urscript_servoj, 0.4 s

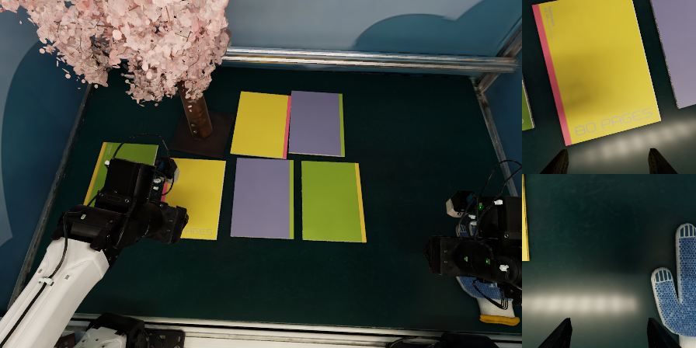R joints -1 54 42 -58 0 0, 199 -306 107, 35 0 -94, 0 -100 0, 61. L joints -9 62 44 -45 6 2, 245 250 109, 42 -16 -89, -24 -97 6, 62. Camera 5 54 781, 46 2 -89, 5 -100 1
servoj([-0.0155, 0.9405, 0.7339, -1.0200, -0.0026, 0.0006]) # right
rq_move(88) # right
servoj([-0.1575, 1.0827, 0.7616, -0.7908, 0.1043, 0.0408]) # left
rq_move(83) # left

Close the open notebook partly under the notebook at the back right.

servoj([-0.0191, 0.9355, 0.7316, -1.0102, -0.0062, 0.0026]) # right
rq_move(87) # right
servoj([-0.0800, 1.0152, 0.7397, -0.9460, 0.0291, -0.0047]) # left
rq_move(82) # left
